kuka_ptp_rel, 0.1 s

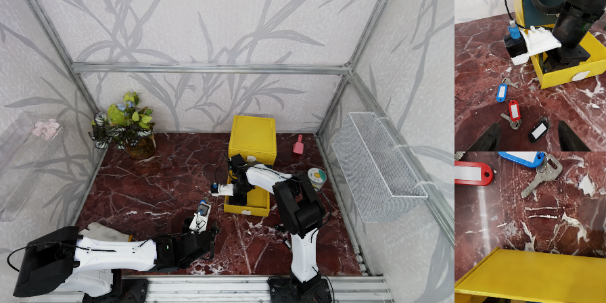R joints 28 115 76 -44 -16 -59, 324 -84 27, -2 30 -95, 100 -3 -3, 41. L joints -74 82 37 -1 -45 -35, 200 13 122, 80 -30 -52, -35 -94 -1, 64. Camera -108 -49 898, 63 -1 -78, 0 -100 1

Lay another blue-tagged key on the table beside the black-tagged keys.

R: PTP_REL {A1 0.01, A2 0.08, A3 0.00, A4 0.02, A5 -0.06, A6 0.00}
R: GRIP(42.7)
L: GRIP(63.9)
